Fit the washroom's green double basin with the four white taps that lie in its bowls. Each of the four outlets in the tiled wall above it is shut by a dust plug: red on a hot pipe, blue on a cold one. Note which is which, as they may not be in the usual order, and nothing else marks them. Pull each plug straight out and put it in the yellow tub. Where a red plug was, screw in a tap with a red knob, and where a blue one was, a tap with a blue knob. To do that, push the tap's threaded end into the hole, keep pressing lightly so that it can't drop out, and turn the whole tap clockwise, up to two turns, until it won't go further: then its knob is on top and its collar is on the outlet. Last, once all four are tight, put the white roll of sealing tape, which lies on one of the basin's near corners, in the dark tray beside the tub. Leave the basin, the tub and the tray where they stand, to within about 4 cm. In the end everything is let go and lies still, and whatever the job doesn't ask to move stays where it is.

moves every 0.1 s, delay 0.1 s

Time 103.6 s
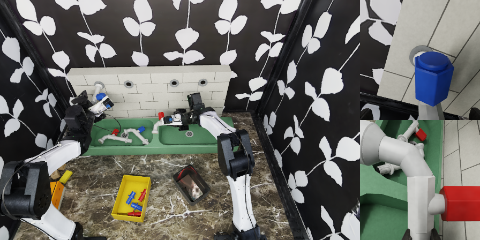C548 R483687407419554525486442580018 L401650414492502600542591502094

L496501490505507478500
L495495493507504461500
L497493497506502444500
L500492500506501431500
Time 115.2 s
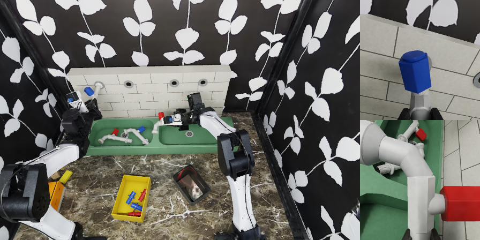C548 R483687407419554525486442580018 L402649413493496600597478506021

L500505503497500558490
L500505503497500544490
L500504503498500532490
L500503503498500524490
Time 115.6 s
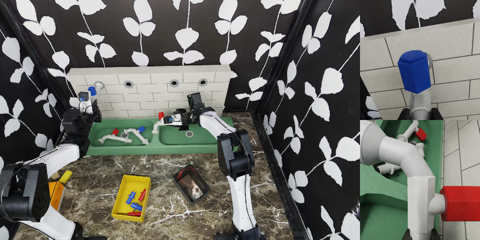C548 R483687407419554525486442580018 L402650413494496600599515506021

L500503503498501522490
L500502503498501521490
L500502503499501520490
L500502503499501520490
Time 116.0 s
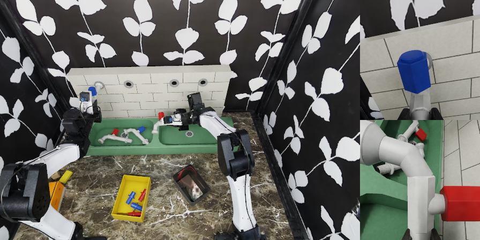C548 R483687407419554525486442580018 L402650413494496600598517506021

L500502503499501520490
L500502503499501520490
L500502503499501520490
L500502503499501520490
L500502503499501520490
L500502503499501519490
L500502503499501508536
L500502503499501497536
L500501503499501496528
L499498502500501496500
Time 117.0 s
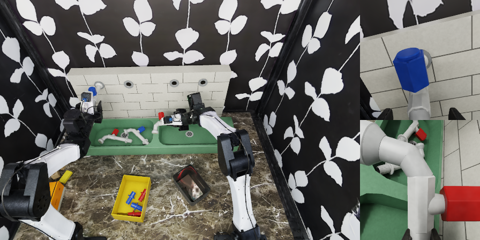C548 R483687407419554525486442580018 L402651413495497600598519506055

L500497486
L500498471
L500499457
L500494462
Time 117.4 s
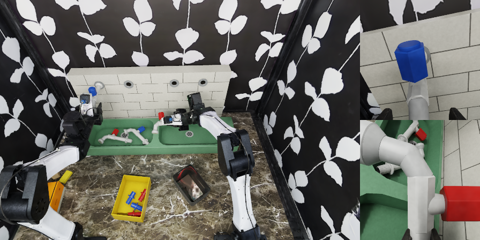C548 R483687407419554525486442580018 L403652409495499600598517505056

L502494465497504496500
L505500466492507493500
L511510467485511490500
L517513470481514489500
